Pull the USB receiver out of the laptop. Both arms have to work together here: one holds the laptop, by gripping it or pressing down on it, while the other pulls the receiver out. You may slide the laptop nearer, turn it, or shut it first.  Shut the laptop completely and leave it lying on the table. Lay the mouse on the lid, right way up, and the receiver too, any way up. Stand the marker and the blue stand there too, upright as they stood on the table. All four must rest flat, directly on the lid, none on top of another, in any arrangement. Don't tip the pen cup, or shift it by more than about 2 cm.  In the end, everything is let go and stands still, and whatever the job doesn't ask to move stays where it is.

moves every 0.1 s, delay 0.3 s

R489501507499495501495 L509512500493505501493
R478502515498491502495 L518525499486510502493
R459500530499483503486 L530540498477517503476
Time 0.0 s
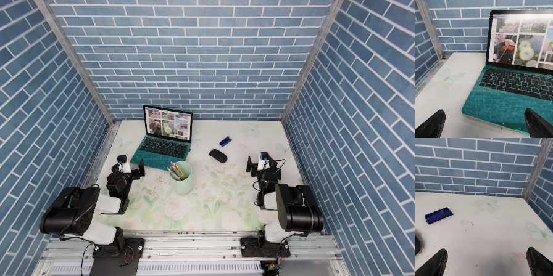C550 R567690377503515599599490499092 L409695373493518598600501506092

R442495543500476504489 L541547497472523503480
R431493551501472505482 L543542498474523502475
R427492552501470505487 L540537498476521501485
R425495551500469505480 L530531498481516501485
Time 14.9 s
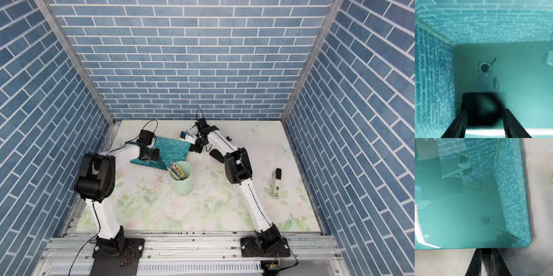C550 R476718407444582513522499598013 L428718391502590543600498499041

R551525488490507484490 L489550445473498504500
R549524490491506485490 L488550445473498504500
R543520491492505488490 L488550445474498504500
R534513494495503492490 L488550444473498504500
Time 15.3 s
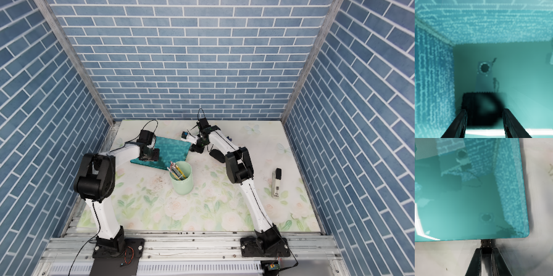C550 R478718407446583513523500597013 L428718391502590543600498499041

R516505493499499497490 L488550444473498504500
R500496494502496502490 L488550445473498504500
R498494493502496502490 L489550445474498504500
R497494492501496502490 L489550445474498504500
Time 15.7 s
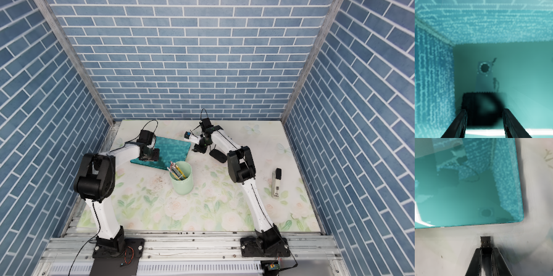C550 R482719407447584514525500597013 L428718391502590543600498499041

R500494494500497501490 L489550444473498504500
R501494494 L488550445473498504500
R501494494 L488550445473498504500
R501494494 L488550445474498504500
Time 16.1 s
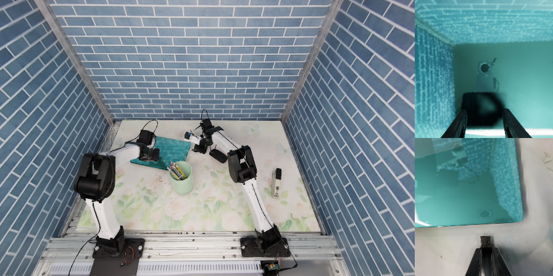C550 R482719407446583515524499597013 L428718391502590543600498499041

R501494494 L488550445474498504500
R501494494 L488550444473498504500
R501494494 L488550444473498504500
R501494494 L489550444474498504500
R501494495 L489550444473498504500
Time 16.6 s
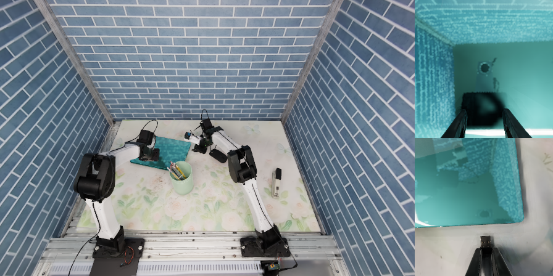C550 R482719407446583515523498597013 L428718391502590543600498499041

R501494497 L488550444473498504500
R500494500 L488550445473498504500
R500494501 L488550445473498504500
R499494503 L489550444474498504500
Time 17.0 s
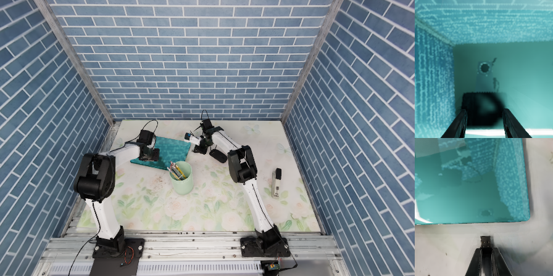C550 R482719405445583512522500598013 L428718391502590543600498499041

R499494504 L489550445474498504500
R499495504 L488550444473498504500
R498495504 L488550445473498504500
R498495504 L488550445474498504500
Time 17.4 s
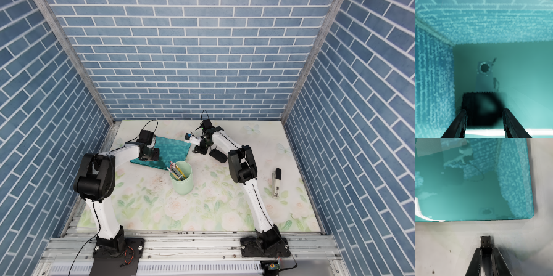C550 R483719405446583511522501598013 L428718391502590543600499499041

R499496504 L489550444473498504500
R499497504 L488550445473498504500
R499498504 L488550445474498504500
R499498503 L488550445474498504500
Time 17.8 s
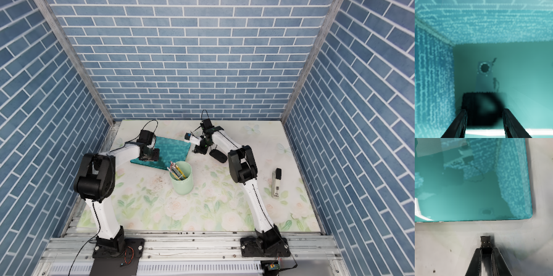C550 R482719405446583512522501598013 L428718391502590543600499499041

R499498503 L489550444473498504500
R499499502 L489550444473498504500
R500499502 L488550445474498504500
L488550445474498504500
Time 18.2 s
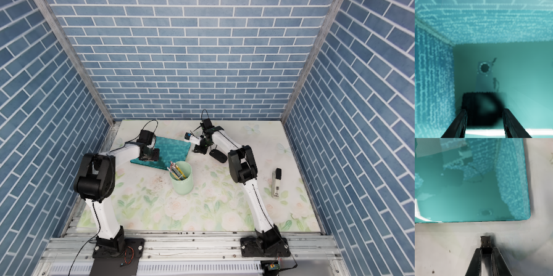C550 R482718405445583512522500598013 L428718391502590543600499499041

L488550445473498504500
L489550444473498504500
L488550445474498504500
L488550445474498504500
L488550445473498504500
L489550444473498504500
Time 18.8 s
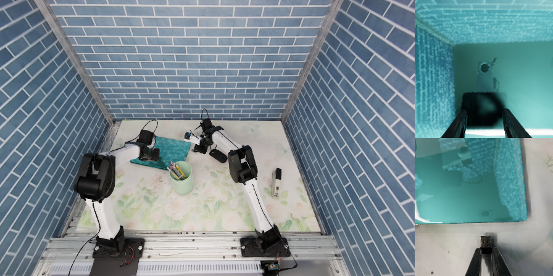C550 R482718406445582513522499598013 L428718391502590543600499499041

R501490497499501499490 L491531466484497503500
R502479494498501499490 L493511488495497502500
R497470495499504499490 L494500498500497501500
R493463497501506500490 L495489506504497500500
R478470490502510501490 L494485500500499500500
R464481482502513501490 L493481493497501499500
R460497474500512499490 L486476496496505495495
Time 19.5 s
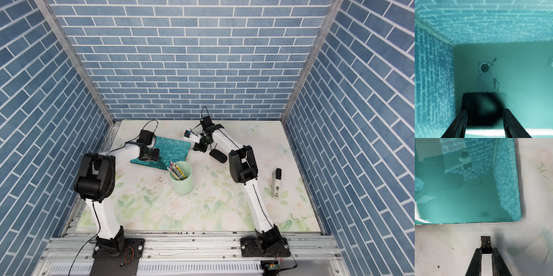C550 R482711406444582515524499597013 L428718391502590544600498499041

R463509473498511499490 L478473499496508491495
R475521483498508498490 L459475510498510484485
R486528491498507497490 L447479517500512478487
R493527499500505498490 L443489518499511477483
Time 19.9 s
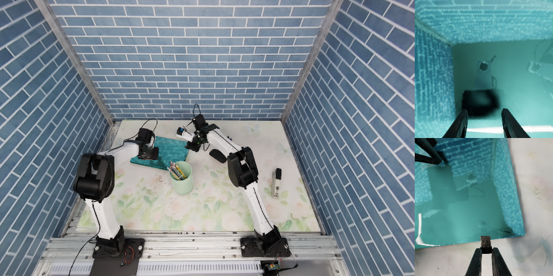C550 R469704398444580520531498595013 L425715392506591541600495496037

R498530502500503498490 L446502514497511477490
R501531499498502497490 L463510507495511481490
R502530497497502496490 L475508504496510483494
R503529496497502496490 L486511505499508488495
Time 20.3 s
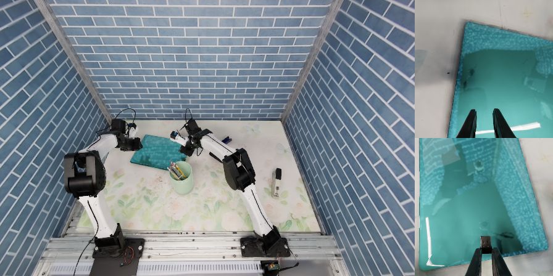C550 R465707396444580522534498594013 L402707402524586546597477493015

R503530496497501495490 L489515507501506491500
R503530496497501495490 L496524501499503494500
R503528496497501495490 L498529497498501496500
R503528496497501495522 L501521494498500497500
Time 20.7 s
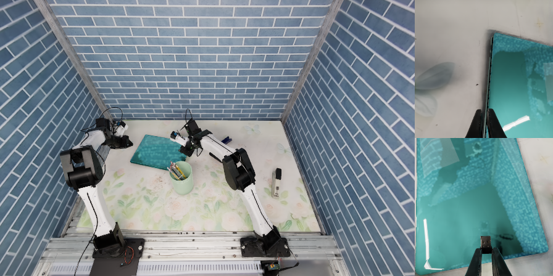C550 R465707397443579522534498594013 L394710407536582544593466486005

R503528496497501495522 L502515492497501497500
R503527496497501496518 L502510492497501497500
R502522495497501497500 L502508493497501497500
R501512496 L502508493497500497500
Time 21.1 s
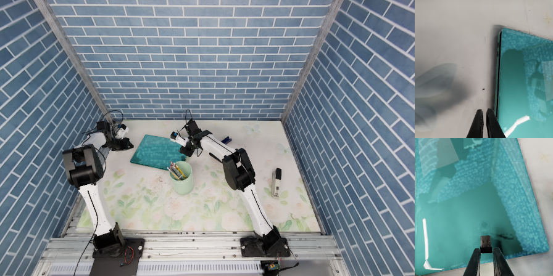C550 R465709397445580523535498594033 L393716407538582544593465486005

R499500500 L502508493497500497500
R498496501 L502508493497500497500
R499497500 L502508493497500497500
R499497501 L501507493498500498500
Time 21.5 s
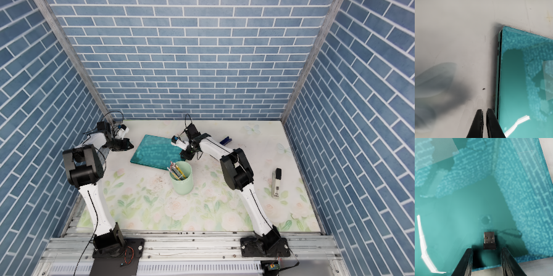C550 R466715396447582521535499594034 L393716407538582544592465486005

R500497501 L500505495
R500497500 L499501497
R500497500 L499498500
R500497500 L499498501
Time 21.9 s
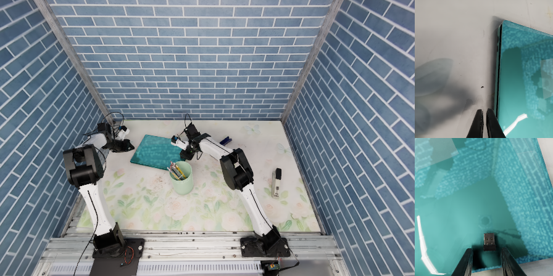C550 R466715396447582521536499593034 L394718405540582541592462487005

R500497500 L499498501
R500497500 L499498501
R500497500 L499498501
R500497500 L500498501
R500497500 L500498501
R500498500 L500498501
R500498500 L500498501
R500498500
R500498500
R500498500
R500498500
R500498500
R500498500
R500498500
R504489496499499499500 L500502501
R509480492497499499500 L500506502
R512463498501500502500 L504508501
R513447505506501507500 L507509499
R533453507509504511515 L512510494498501497500
R554467508510507513515 L515507492497501496500
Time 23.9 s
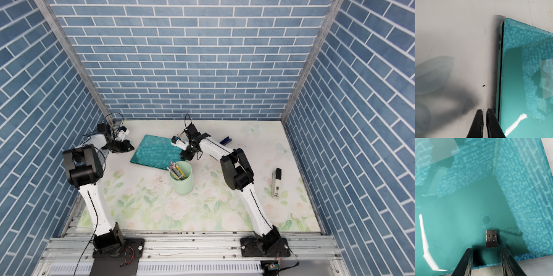C550 R466713394448583519535501594034 L393718406540581543592463486005

R575484507509509512519 L522503492496503493500
R581490509510510512511 L527500491496504491500
R580490508511510512520 L533499489494505489500
R577487506513510512515 L536500486493505488500
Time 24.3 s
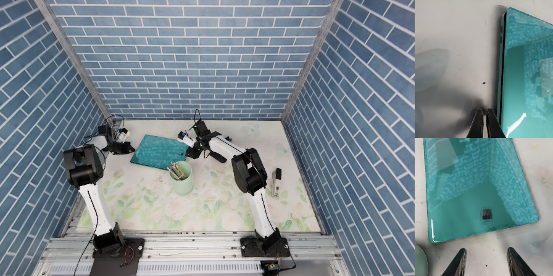C550 R482703392442577527542500591053 L395721404541581541591461486005

R565487505513508510516 L543498487494506487500
R555489504512507508509 L549496489495506486500
R539492504509504506508 L553496489496506488500
R528495503507503504500 L556496489496505490500
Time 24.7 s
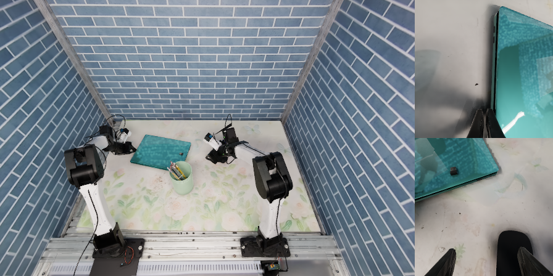C550 R512704391441571539556501583077 L396721404543581541590460485005

R517497503504501503500 L561495488496505491500
R511498503503501501500 L561495487496504492500
R506497503 L561495486496503492500
R504497502 L560495486496503493500
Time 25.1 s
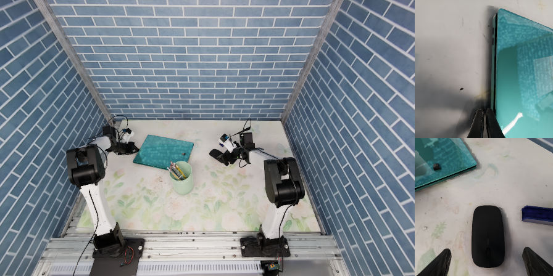C550 R523704391441566547562500578084 L404721404546579541589457483004

R504497502 L559495486496503493500
R503497502 L557495486497503494500
R503497502 L552495486497503494500
R503497502 L547495487497503494500
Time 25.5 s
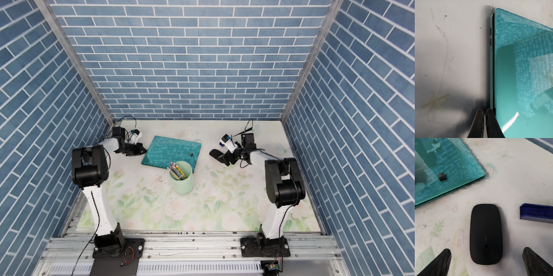C550 R524704391441566547562500578084 L416721402547579540588456483004

R502497502 L539495488496504494500
R501498502 L533495488496504494500
L528495489496504494500
L524495489496504495500
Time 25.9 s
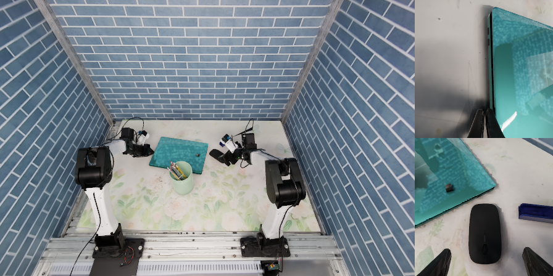C550 R525703392441565548562499578084 L425721400548579539588456482004

L514496494498501498500
L504497499500499502500
L495497501500497505500
L486497503500495507500
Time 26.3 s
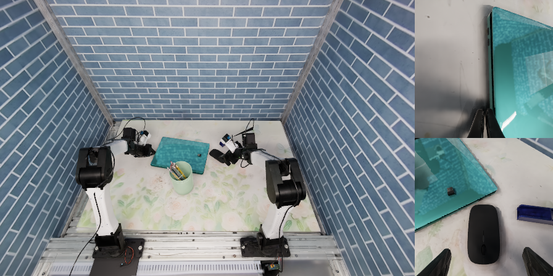C550 R525703392441565548562498579084 L426721400548579539588455482004

L477494504500494508500
L470491504500493509500
L473482503499494508500
L477474501499496506500
L478464495500496507505
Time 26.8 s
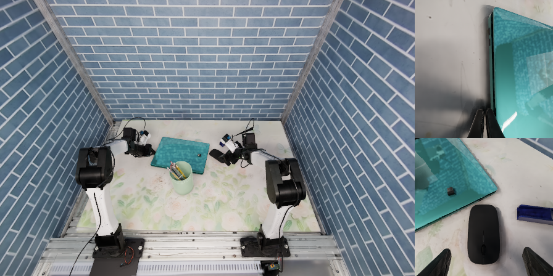C550 R525703392441565548562498579084 L425721401546580539589457483004

L477456491501496509506
L472452486507493515523
L467453483512489521520
L467463471512488524531
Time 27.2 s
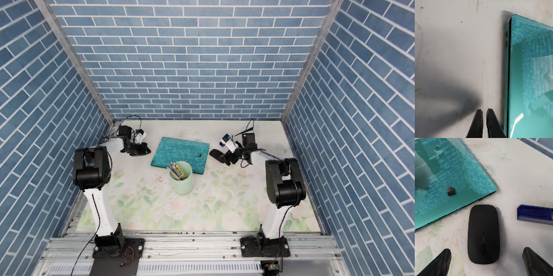C550 R525703392441565548562498579084 L418716400540583539591461488009

L468470465511488525521
L471476467509489522526
L473478470508490520515
L479482478506492516515
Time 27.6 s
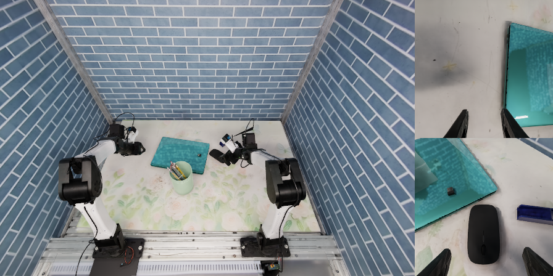C550 R525703392441565548562498579084 L410704390521584550598479493049

L483485483505493513508
L489489491504495509507
L494492495503497506500
L497493499503498504500
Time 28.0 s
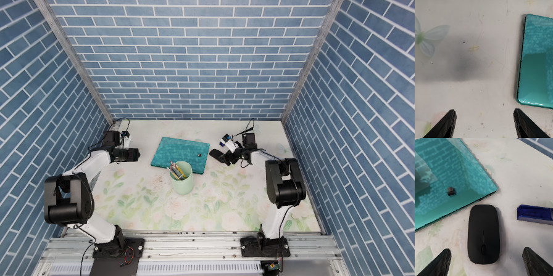C550 R525703392441565548562498579084 L404700381505583555600494500071

L497494500502499504500
L498493501503499503500
L498493501503499503500
L498493501503499503500
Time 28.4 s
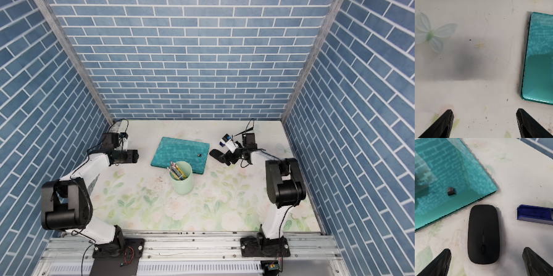C550 R525703392441565548562498579084 L404699379503583555600496501073

L498493501503499503500
L498493502502499503500
L498496502
L498499501
hold
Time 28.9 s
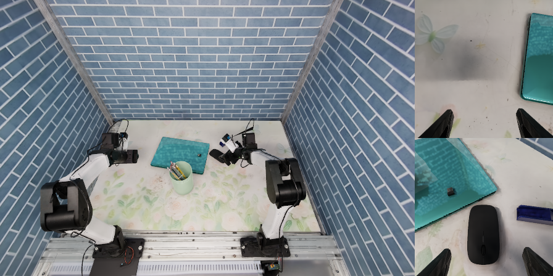C550 R525703392441565548562498579084 L404698379501582557600497501073

hold
hold
hold
R495506507501500500500
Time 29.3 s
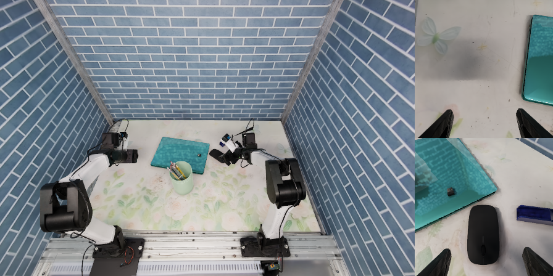C550 R525703392441565548562498579084 L403698379500582557600499502073

R490512514503500501500
R483526518503500501500
R479537518
R478535512501499500500
R482527509
R489515509502500500500
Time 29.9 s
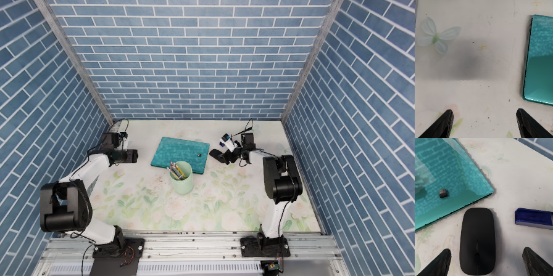C550 R522710396440564548562498578084 L403698379500582557600499502073

R492511508
R493509505501500499500
R493510499499500499500
R494508498
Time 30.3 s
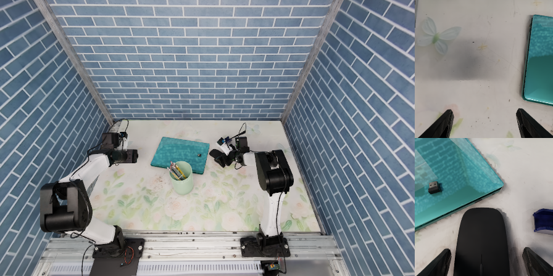C550 R519717398439564548561499579084 L403698379500582557600499502073

R495507498
R496506499
R496506499
R496506499
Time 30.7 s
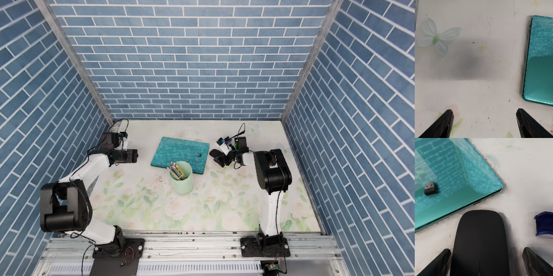C550 R518718398439564547561499580084 L403698379500582557600499502073

R496507498
R496506498499500499460
R498503499500500499460
R500501500500501499460
R501502500500501499460
R501502500500500499460
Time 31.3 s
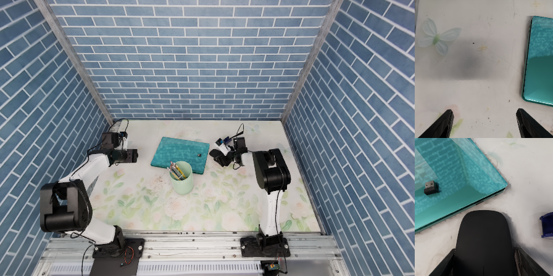C550 R517719398439564547560499580058 L403698379500582557600499502073

R501502499500500500460
R501502499
R501502499
R501502498
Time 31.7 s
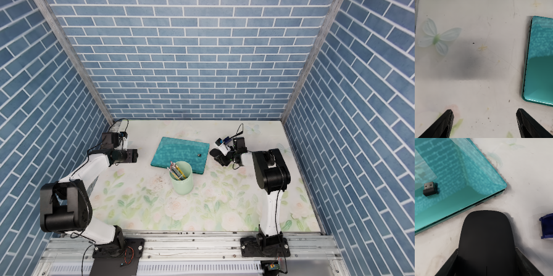C550 R517719398440564547561498579058 L403698379500582557600499502073

R501502498
R501502498
R501502498
R501502498
R501502498
R501502498
R501501498
R500501498
R500501498
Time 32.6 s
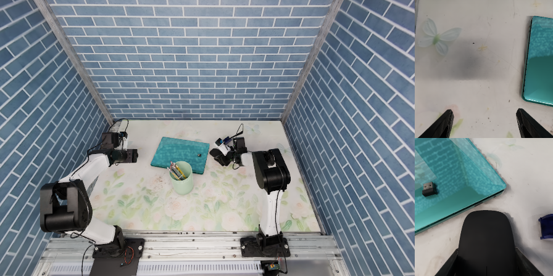C550 R517719398440564548561498579058 L403698379500582557600499502073

R500502498
R500501498
R500501498
R500501498
R500501498
R500501498
R500501498
R500501498
R500501498
R500501498
R500501498
R500501498
R500501498
R498485500
R496468502501499501490
R493447503
R488427507505500502490
R467428513508496502490
R448437517510492503490
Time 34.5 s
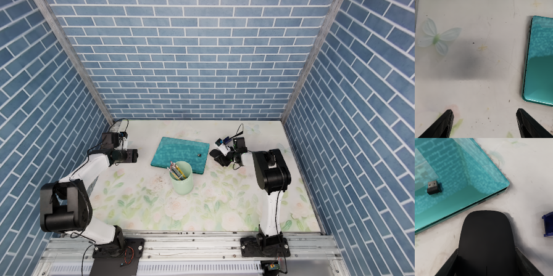C550 R517718396440567543560503580058 L403698379500582557600499502073

R427455515508489502490
R418469511506488501490
R415480510504488501490
R415484508503488501490
